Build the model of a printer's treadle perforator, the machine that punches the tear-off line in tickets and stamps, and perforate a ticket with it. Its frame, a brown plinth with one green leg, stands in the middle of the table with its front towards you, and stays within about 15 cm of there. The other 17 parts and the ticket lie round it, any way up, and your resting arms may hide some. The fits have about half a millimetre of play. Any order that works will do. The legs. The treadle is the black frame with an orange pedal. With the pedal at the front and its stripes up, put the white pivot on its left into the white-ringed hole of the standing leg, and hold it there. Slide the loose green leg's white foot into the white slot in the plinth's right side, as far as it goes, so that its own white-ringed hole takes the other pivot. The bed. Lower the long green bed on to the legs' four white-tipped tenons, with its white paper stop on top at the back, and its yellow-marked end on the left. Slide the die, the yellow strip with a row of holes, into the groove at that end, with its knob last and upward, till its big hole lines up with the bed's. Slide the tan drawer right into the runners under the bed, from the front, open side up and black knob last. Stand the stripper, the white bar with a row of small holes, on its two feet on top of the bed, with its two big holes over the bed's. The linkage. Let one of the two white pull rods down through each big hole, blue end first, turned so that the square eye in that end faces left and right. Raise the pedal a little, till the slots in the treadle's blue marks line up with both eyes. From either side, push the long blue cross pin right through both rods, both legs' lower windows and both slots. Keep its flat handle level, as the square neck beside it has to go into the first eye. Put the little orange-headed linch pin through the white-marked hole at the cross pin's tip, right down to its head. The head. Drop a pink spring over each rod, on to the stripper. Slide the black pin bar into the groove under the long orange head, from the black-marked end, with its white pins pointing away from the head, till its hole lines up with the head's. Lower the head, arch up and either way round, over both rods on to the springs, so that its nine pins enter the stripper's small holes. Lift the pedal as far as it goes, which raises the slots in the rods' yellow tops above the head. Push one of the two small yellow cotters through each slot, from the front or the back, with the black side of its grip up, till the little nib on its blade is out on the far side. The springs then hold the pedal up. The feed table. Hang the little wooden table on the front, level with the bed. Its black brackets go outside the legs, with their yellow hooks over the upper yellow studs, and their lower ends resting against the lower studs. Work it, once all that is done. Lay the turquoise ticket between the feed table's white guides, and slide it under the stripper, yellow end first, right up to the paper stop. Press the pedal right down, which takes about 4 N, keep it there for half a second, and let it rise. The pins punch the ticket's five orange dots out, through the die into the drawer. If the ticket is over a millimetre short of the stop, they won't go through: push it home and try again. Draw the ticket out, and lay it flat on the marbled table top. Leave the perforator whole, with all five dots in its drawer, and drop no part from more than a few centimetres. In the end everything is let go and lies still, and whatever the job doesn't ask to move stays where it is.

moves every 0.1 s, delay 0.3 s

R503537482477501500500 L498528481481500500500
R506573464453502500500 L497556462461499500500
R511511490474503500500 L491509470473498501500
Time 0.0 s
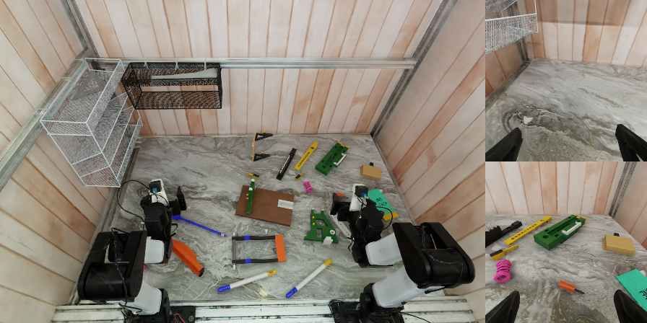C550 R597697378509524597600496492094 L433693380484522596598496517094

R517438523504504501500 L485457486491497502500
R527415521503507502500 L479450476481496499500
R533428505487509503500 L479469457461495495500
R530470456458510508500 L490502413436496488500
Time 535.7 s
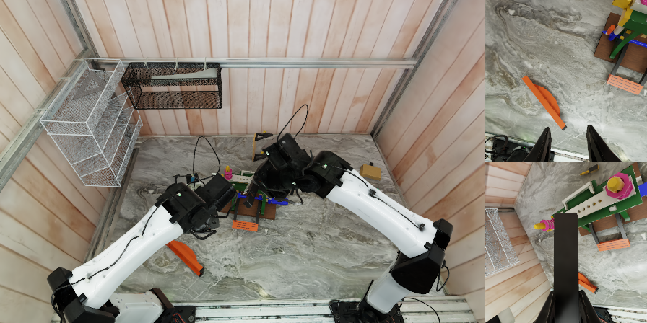C550 R511650358454578542565562456023 L469668338483591537596507527037

L477555484471469501500
L480557479472472501500
L483555478476475501500
L488547477481480500500
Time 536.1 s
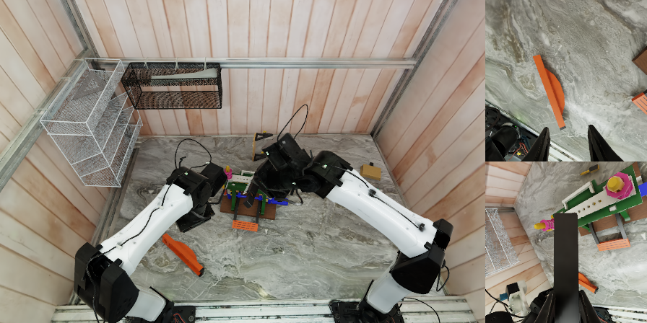C550 R511650358454578542565562456023 L462681340475597508580516558038

L491540478484484500500
L495526481488489500500
L497515483490493500500
L498508484492495500500
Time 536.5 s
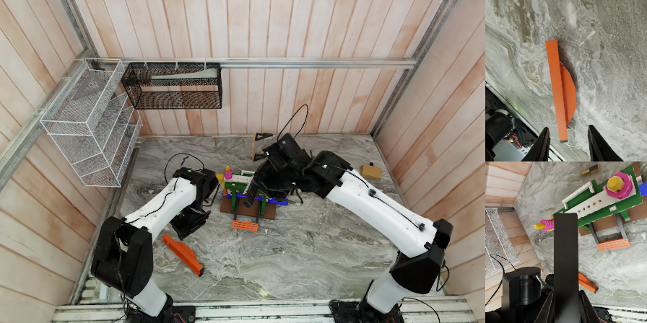C550 R511650358454578542565562456023 L456697338474595484564529571038

L497506483491496500500
L496505482491497500500
L496505481490497500500
L496504483491498501500
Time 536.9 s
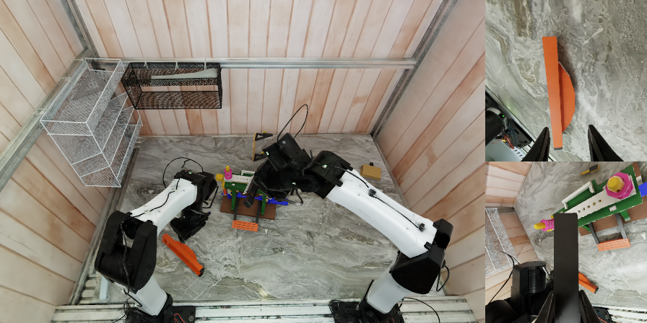C550 R511650358454578542565562456023 L456701338476595481561530574038

L497502486493499501500
L497500490495500501500
L498499494
L499499497
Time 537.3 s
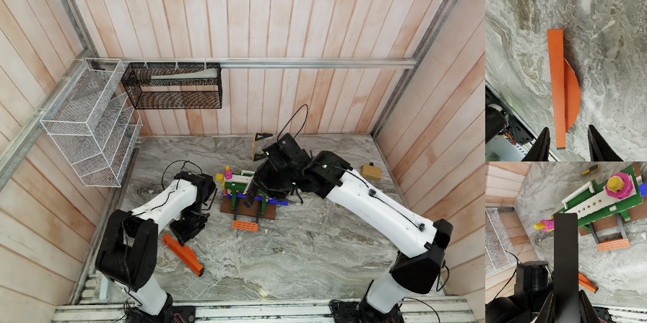C550 R511650358454578542565562456023 L456702335477594476559533573038

hold
hold
hold
hold
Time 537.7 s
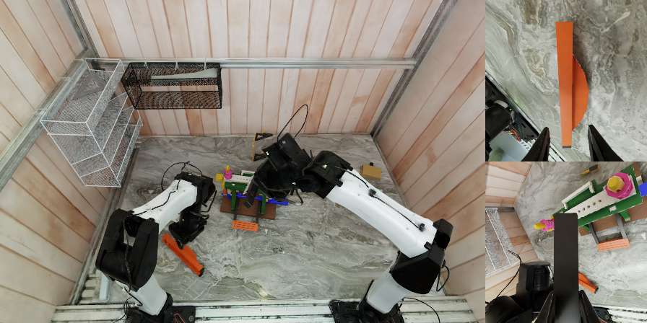C550 R511650358454578542565562456023 L455702333476593472559536572038

L498510502501500500500
L497517502502500499500
L497521503503501499500
L498520505504501499500
L500517507505502499500
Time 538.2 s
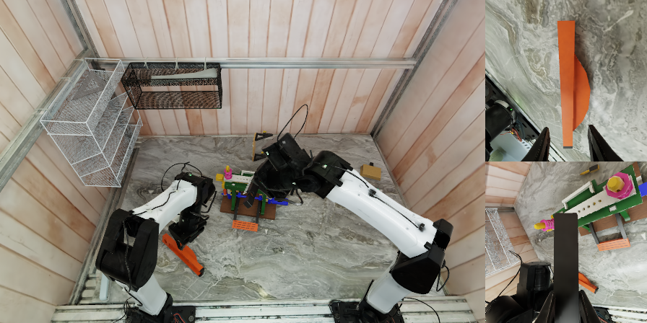C550 R511650358454578542565562456023 L455703332476593471558537572038

L499515507504501499500
L499512506503501499500
L498509504
L498508502501502500500
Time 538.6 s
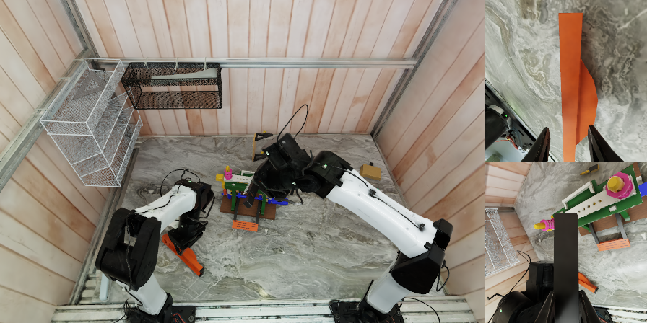C550 R511650358454578542565562456023 L454708330476593471558538572038

L497507500
L498506501
L498505502
L499503505
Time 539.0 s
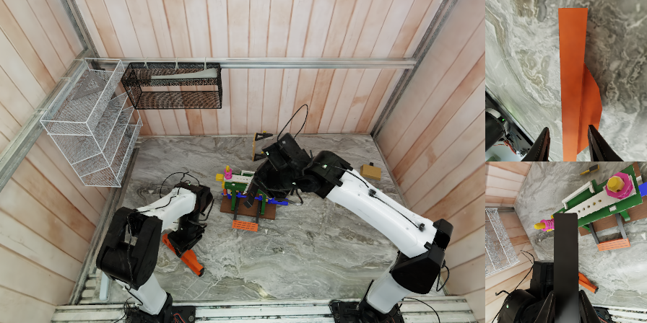C550 R511650358454578542565562456023 L453711329476592470557539572038

L500502507503501499500
L500501507503501499500
L500501507503501500500
L500501507503501500500
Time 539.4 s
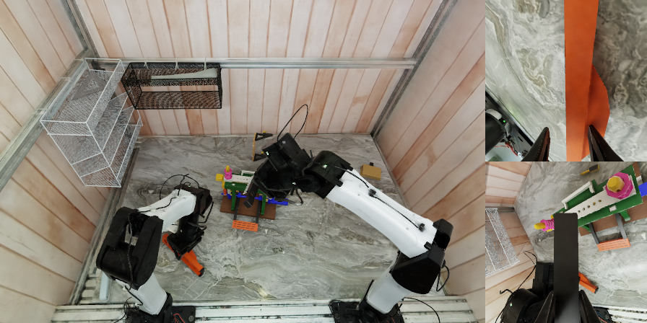C550 R511650358454578542565562456023 L452712328476592468558540571038

L500501507503501500500
L500501507503501500500
L500501506
L500501506
L500500504
hold
L500498498
L500498497
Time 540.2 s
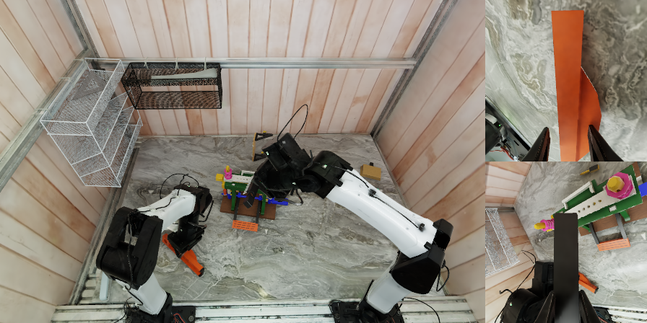C550 R511650358454578542565562456023 L452713330476593472558537572038

L500498497
L500498497
L500498497
L500499498
L500499498
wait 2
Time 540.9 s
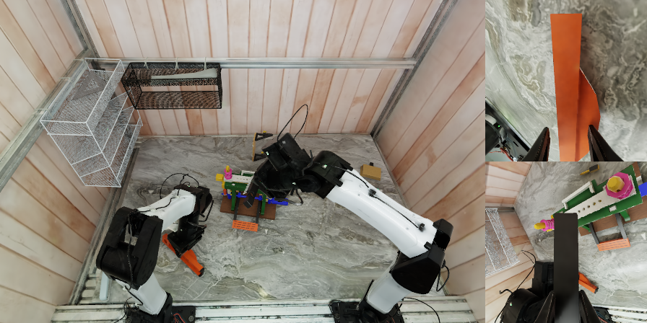C550 R511650358454578542565562456023 L452713330476593472558537572038

L500500500500500499480
L501500500500500499480
L501500500500500499489
hold
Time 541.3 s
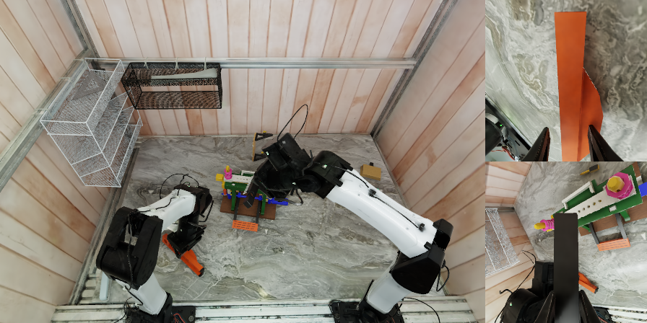C550 R511650358454578542565562456023 L452712330475592471558538572034

hold
hold
L501500500500500500482
L501500500500500500482
L501500501500500500485
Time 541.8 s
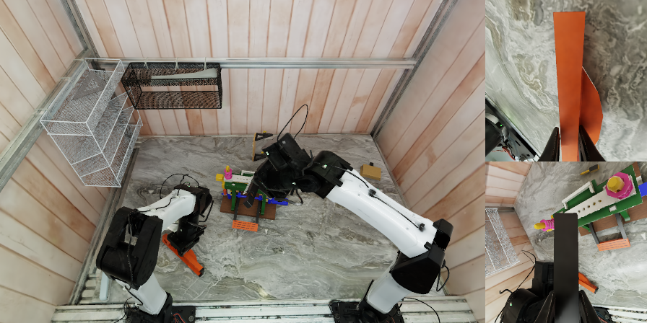C550 R511650358454578542565562456023 L452712330475592471558538572019

L501500501500500500485
L500500500500500500485
hold
hold
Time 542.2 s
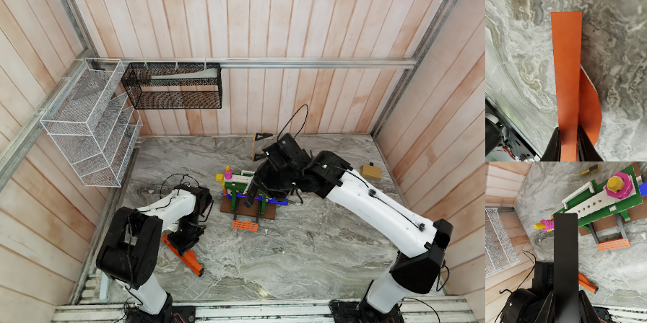C550 R511650358454578542565562456023 L452712330476593471558538572016

L500491500
L500482500
L500474499
L499471497
L498477494
L497485493
L497493493
L498495495
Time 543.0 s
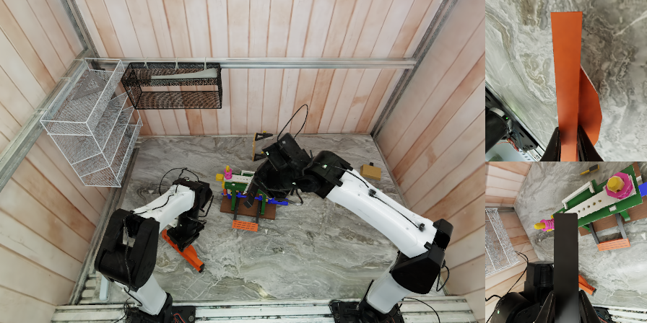C550 R511650358454578542565562456023 L453706331476593472559537572016

L499496497
L499496497
L499497498
L499497499
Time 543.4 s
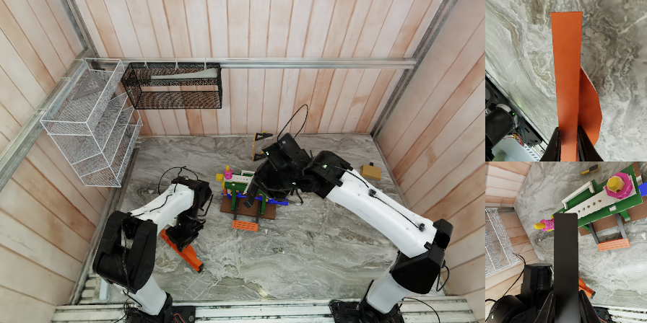C550 R511650358454578542565562456023 L452705330476592471558538572016

hold
hold
hold
hold
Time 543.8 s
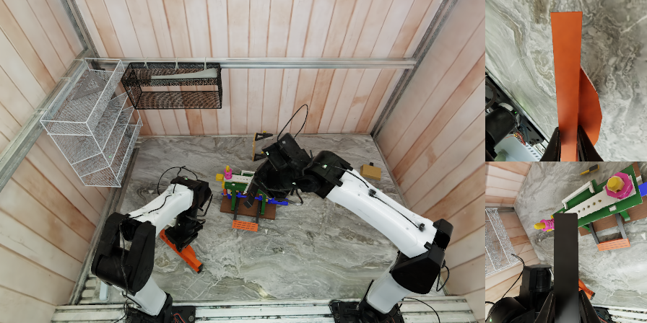C550 R511650358454578542565562456023 L452704330476592471558538572016

R498500483504478499490 L505492505504500497490
R497500466508456498490 L510483510508499495490
R508501452511445500490 L528476538525499485490
R517496448514443505490 L544474562539498476490
R526501444515446509490 L555472570546499470490
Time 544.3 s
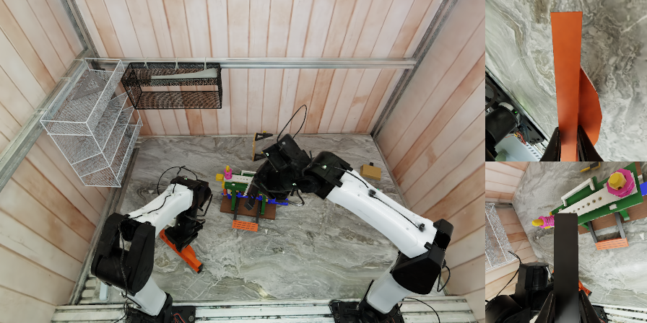C550 R511652355452579538570560462023 L453703330477593472559537572016

R527507443516448512490 L560469572547499466490
R522517448516454514490 L558467561542500467490
R517522455516460515490 L554467550537501469490
R507525469512471513490 L546470533528502473490
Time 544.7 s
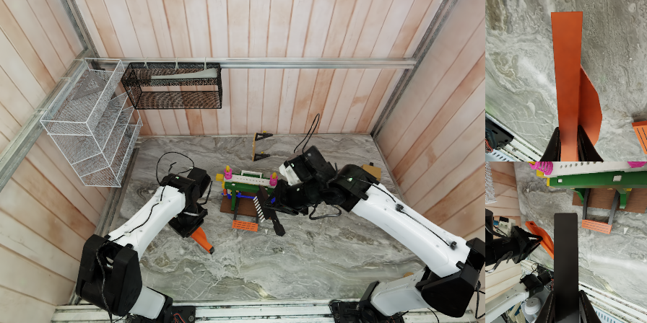C550 R521656340439578516579561505023 L462694343496600504562499578016

R501525480509479511490 L540472522522503476490
R489519486506482511490 L534473517519503479490
R483514488504483511490 L531473516517503480490
R478504493504484511490 L529473519517503482490
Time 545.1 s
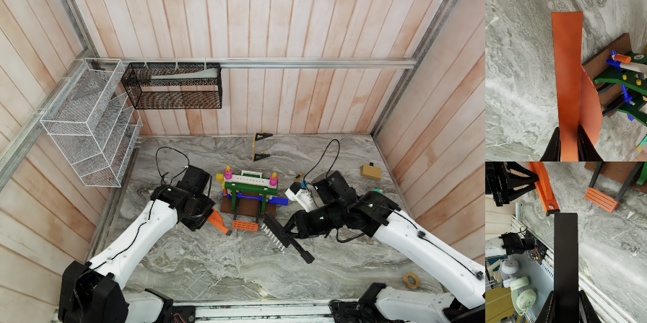C550 R530667326431572501567565535023 L474686351520593531558463572016

R476500497503486510490 L528471522518503483490
R475499501502489508490 L526471523518503485490
R476498504501492506490 L524471522517503485490
R481495504500495506490 L522471521517503486490
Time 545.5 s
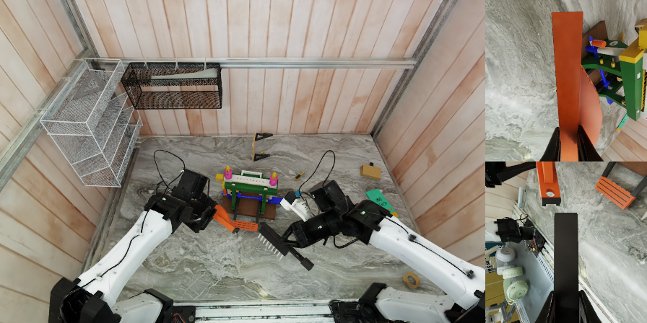C550 R528674324427568494558567546023 L480682350533586538554449567016

R486492502500496506490 L521471520516503487490
R489488500501497506490 L519475519514502489490
R490488499501497505490 L517478518513502490490
R491489499500497505490 L515480517512502491490
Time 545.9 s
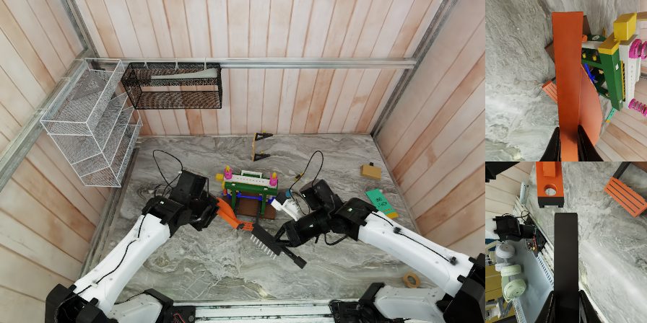C550 R524676325426567490555567550023 L483678352540581544551441563016

R492489499500497505490 L514481517512502492490
R493490499500498504490 L513481517511501492490
R495494499499498503490 L513482517511501492490
R497498499 L512483516511501493490
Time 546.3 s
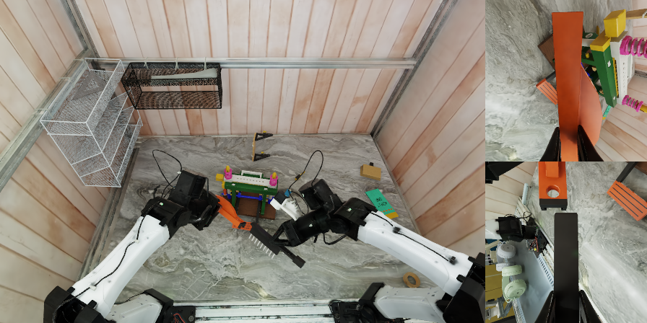C550 R522675325425566490553568551023 L484677352542579545550439561016

L511484515510501494490
L509485513509501495490
L506487512507500496490
L504490509506500497490
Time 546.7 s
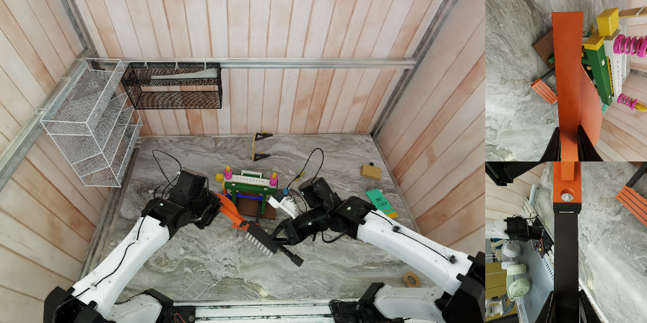C550 R521673325423563489550570552023 L485676353544576547549436559016

L502493506504500498490
L501496504
hold
hold
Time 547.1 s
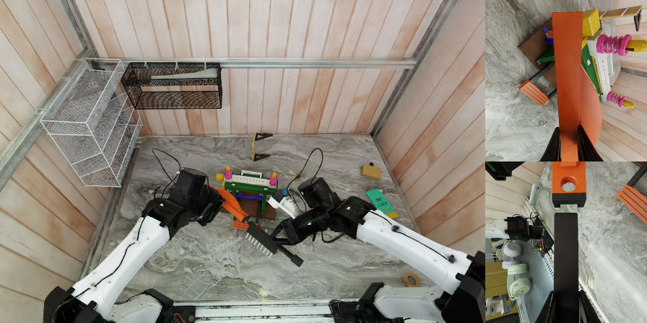C550 R521673325423563488549570552023 L487673356547572551547431555016

hold
hold
R500501503
R500501506501499500490
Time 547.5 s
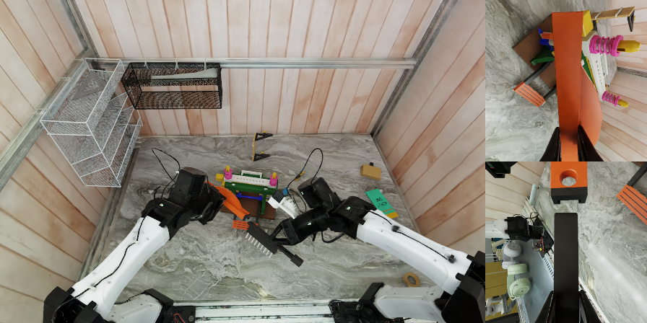C550 R521673325423563488549570552023 L488672357548571552546429554016

R499502508
R500502506
R501502503
hold
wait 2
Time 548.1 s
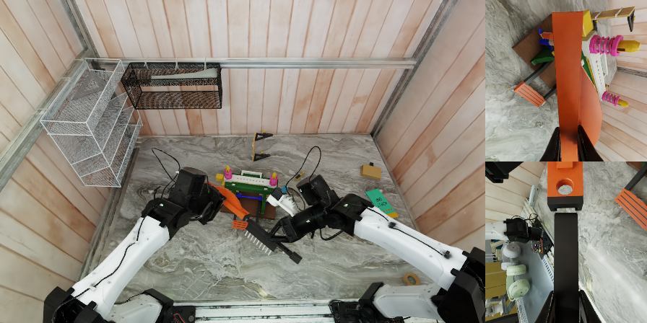C550 R520674326423563488549570552023 L488672357548571552546429554016

R500501500
R499501500501499499490
R498501501
R497500501
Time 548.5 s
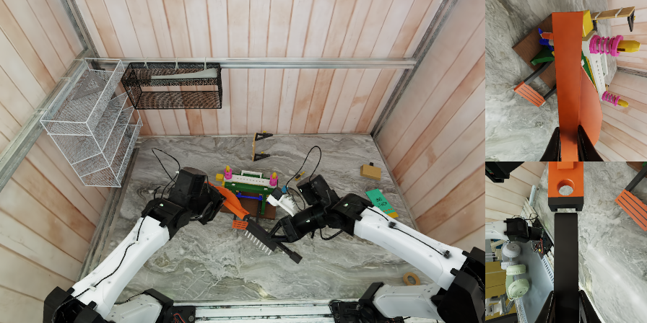C550 R520674327423563488549570553023 L488672357548571552546429554016

R498501501
R498502501
R497502504
R495501505
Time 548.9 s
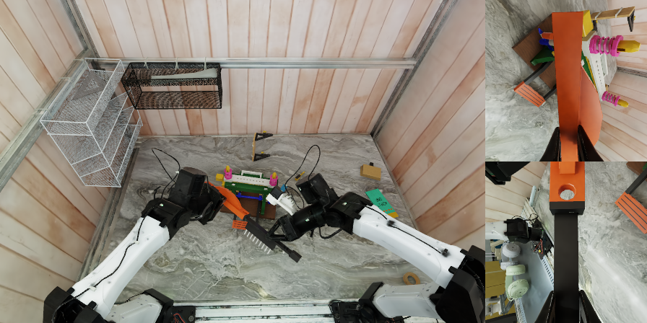C550 R520673327423563488548569553023 L488672357548571552546429554016

R494501506
R493500506
R495500505
R496500503 L502500498
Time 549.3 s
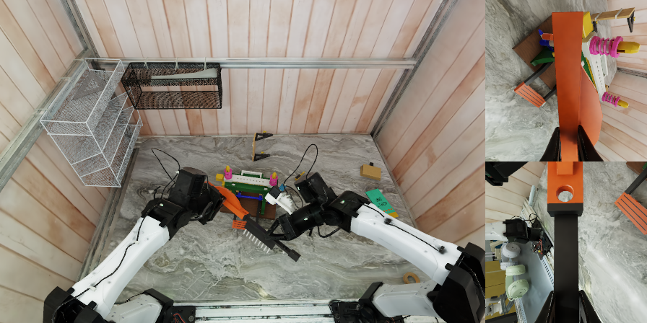C550 R519674328424563487549569553023 L487672357548571552546429554016

R496499502 L503500497
R497499502 L503500497
R497499503 L503500497
R497499503 L503500497
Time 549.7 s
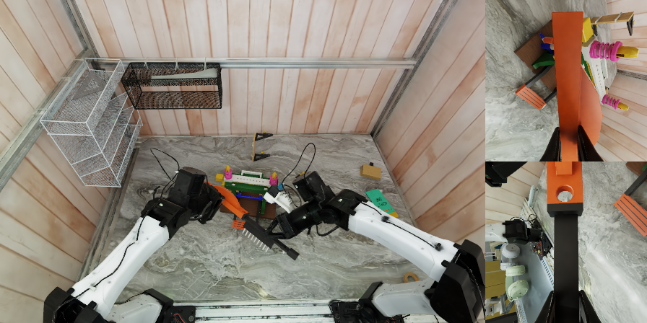C550 R518674329424564487549570553023 L486672357546571553546430554016

R497499503 L503500498
R497499503 L503500498
R497499503 L503499498
R498498504 L503499499
R498498504 L503499499
R498498504 L503498499
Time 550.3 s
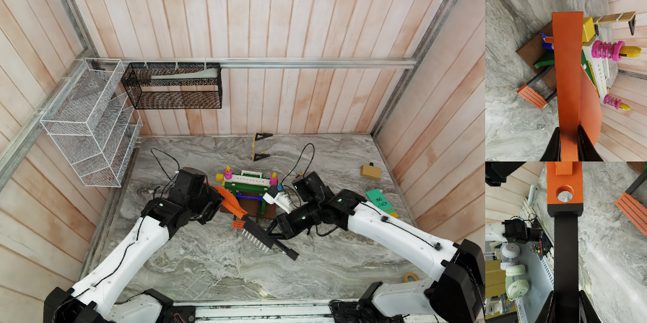C550 R518674328424564487549570552023 L486672357546572553546430555016

R498498504 L503498499
R499501504503500501490 L503499499
R500504504503499502490 L503498499
R499503504503499502490 L503499499
R499501504503499502490 L503499499
R497501502503499502490 L503499499
R496501501503499502490 L503499499
R496503502503499502490 L503499500
R496503502503499502490 L503499500
R497503504503499502490 L503498500
R499503505 L502499500
R499504503 L498500502
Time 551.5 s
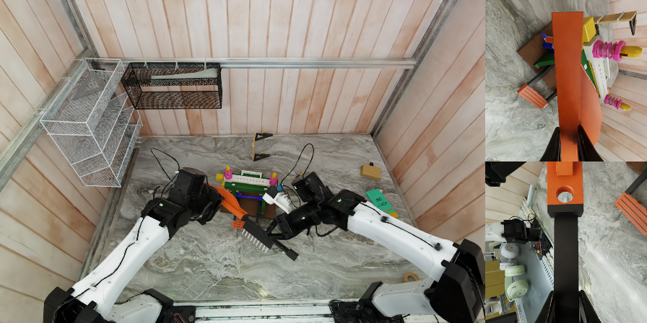C550 R518674328425564487550569553023 L486673357546572552546430555016

R498504501 L495501503501498502490
R498503500 L495500503501498502490
R499503501 L496500503
R500503500 L496500503
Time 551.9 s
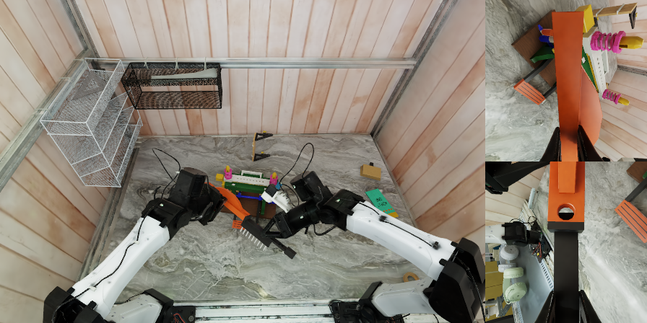C550 R517674330423563488548569554023 L488672356549571551546429554016

R501503499 L496500502
R501502499 L496500502
R501502498 L497500502
R501503498 L497500502
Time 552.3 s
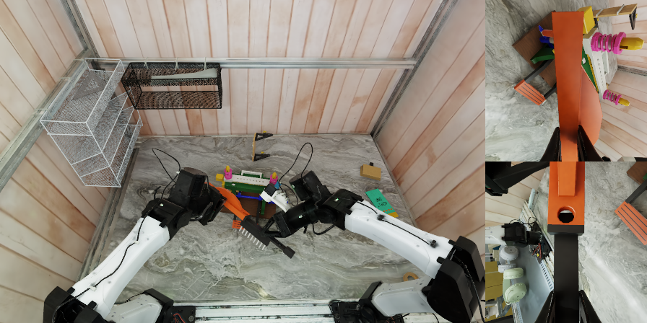C550 R516674330423563489548569555023 L488672356549571551546429554016

R501502498 L497500502
R501502498 L497500502
R501502498 L497500502
R501502498 L497500502
R502502498 L497500502
R501502498 L497500502
R501502498 L497500501
R501502498 L498500501
R502502498 L498500501
R502502498 L498500501
R501502498 L498500501
R502501498 L498500501
R502501498
R502501498
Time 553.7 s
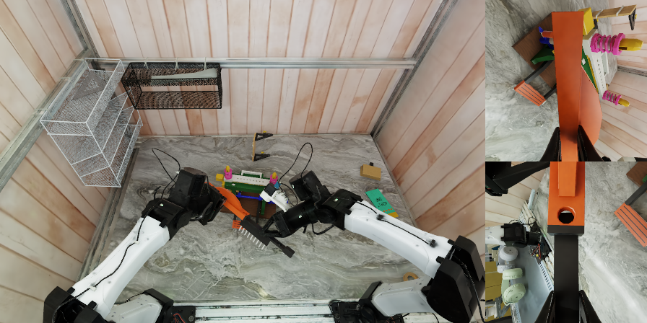C550 R516674331423563489548568555023 L488672356548571551546429554016

R499500500498501499490
R496498502497502499490
R492498506497502499490
R489498509498502499490
R491497508498502499490
R491496508498502499490
R492496507498502499490 L502499499
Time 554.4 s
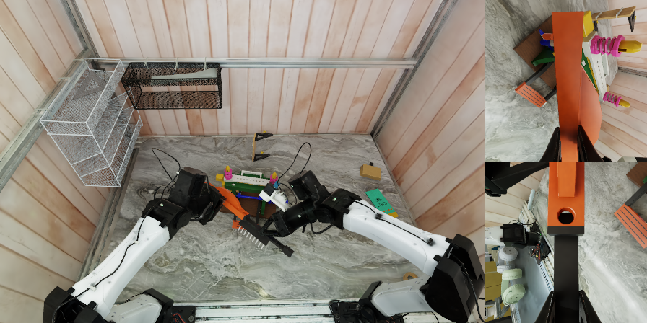C550 R515675332423563489548568555023 L487672357547571552547430553016

R491496508498502499490 L502499499
R493496507498503499490
R493496507498503499490
R492496507498502499490
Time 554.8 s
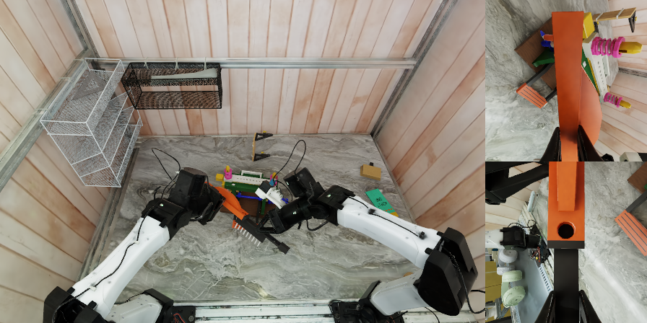C550 R512675334423563488548568555023 L487672357547571552547430554016

R491496508498502499490 L502499500
R493497506498503499490 L502499500
R496497504498503499490 L502498500
R497497503498503499490 L502498500
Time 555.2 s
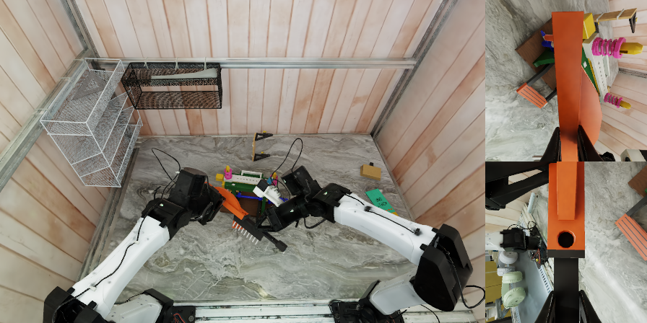C550 R511675335423563488547569555023 L487673357547572552547430554016

R497497503499503499490 L502498500
R497497503499503499490 L502499500
R497497503499503499490 L501499500
R497497503
R498498502
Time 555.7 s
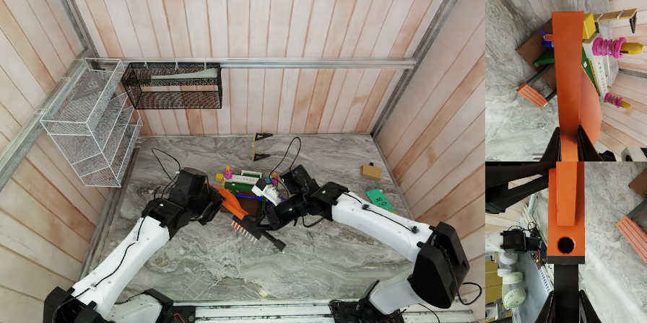C550 R510675336423563488547569555023 L487673356547572552547430554016

R500499502
hold
L499499502
L499499501
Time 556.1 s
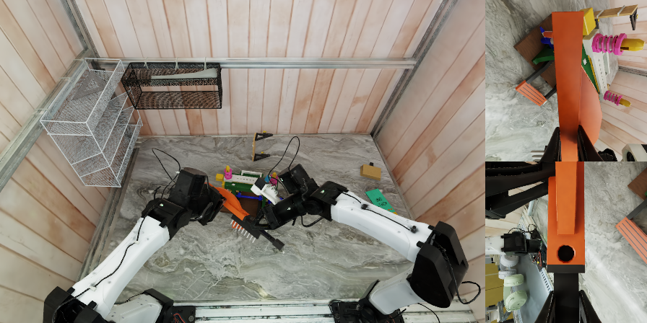C550 R509674336423563488549569553023 L488672356548571551546430554016

hold
L498500501
L498500502
R501500500500500500514 L499500501
R501500500500500500514
R500500500500500500513
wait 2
